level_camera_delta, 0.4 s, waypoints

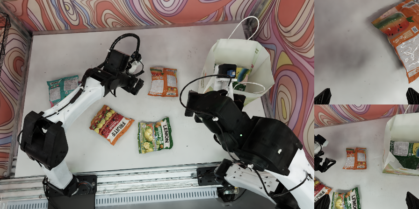R 139 521 200, -7 66 75, 99 12 -1, 93. L -109 791 376, 28 87 41, 82 0 -57, 93. Camera 890, 0 95 31, 100 0 0

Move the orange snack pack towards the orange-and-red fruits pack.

R477539480488507494501 L533500507503526495501
